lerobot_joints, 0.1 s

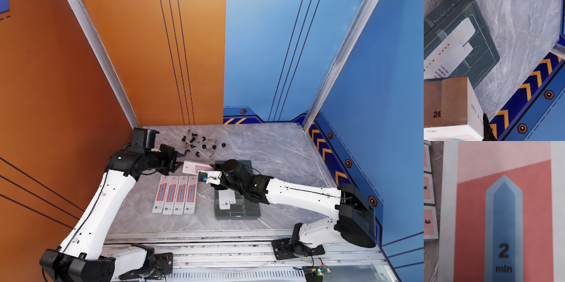R joints 54 80 53 0 14 -43, 283 17 209, 70 55 -46, 67 -28 69, 48. L joints -18 74 81 -53 26 -84, 295 131 298, 45 -60 -66, 63 -31 71, 27. Camera -123 35 847, 67 -4 -74, -10 -99 -3
{"right_j1.pos": 53.8, "right_j2.pos": 79.5, "right_j3.pos": 52.6, "right_j4.pos": -0.4, "right_j5.pos": 13.8, "right_j6.pos": -43.2, "right_grip.pos": 50, "left_j1.pos": -18.3, "left_j2.pos": 73.7, "left_j3.pos": 80.5, "left_j4.pos": -53.3, "left_j5.pos": 26.0, "left_j6.pos": -83.7, "left_grip.pos": 28}

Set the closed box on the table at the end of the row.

{"right_j1.pos": 58.8, "right_j2.pos": 88.3, "right_j3.pos": 61.3, "right_j4.pos": -5.9, "right_j5.pos": 28.0, "right_j6.pos": -30.5, "right_grip.pos": 37, "left_j1.pos": -20.8, "left_j2.pos": 76.2, "left_j3.pos": 81.2, "left_j4.pos": -55.7, "left_j5.pos": 14.3, "left_j6.pos": -80.7, "left_grip.pos": 27}
